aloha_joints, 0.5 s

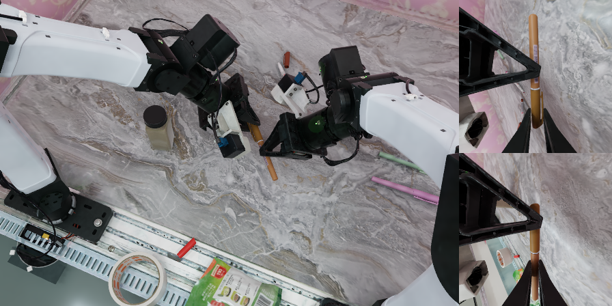R joints 32 100 63 -42 -41 3, 224 -29 87, -23 64 -74, 46 -60 -66, 10. L joints -36 93 52 -14 25 103, 267 21 83, 17 -64 -75, -50 60 -63, 16. Camera -84 -78 703, 40 16 -90, 38 -93 0
[-0.628, 1.622, 0.904, -0.248, 0.439, 1.790, 0.18, 0.561, 1.741, 1.103, -0.726, -0.722, 0.061, 0.11]

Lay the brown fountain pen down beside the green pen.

[-0.675, 1.596, 0.877, -0.259, 0.511, 1.780, 0.00, 0.559, 1.754, 1.158, -0.663, -0.711, 0.060, 0.00]
